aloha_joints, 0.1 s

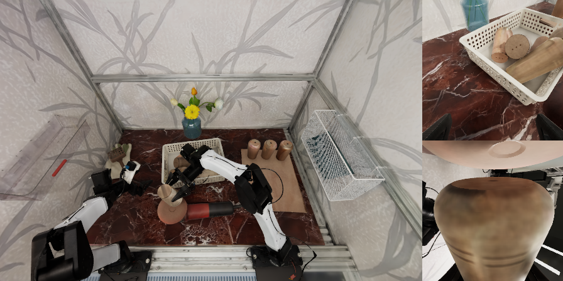R joints 44 126 106 -63 -80 97, 201 115 216, -66 73 -17, -74 -67 0, 59. L joints 17 75 30 1 46 33, 329 274 127, 69 -55 -48, -62 -78 1, 95. Camera -91 -45 878, 64 -1 -76, -4 -100 -1
[0.289, 1.310, 0.531, 0.023, 0.794, 0.582, 1.00, 0.764, 2.192, 1.845, -1.107, -1.389, 1.695, 0.62]

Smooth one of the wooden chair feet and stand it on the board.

[0.289, 1.310, 0.531, 0.023, 0.794, 0.582, 1.00, 0.735, 2.136, 2.173, -1.523, -1.232, 1.659, 0.20]
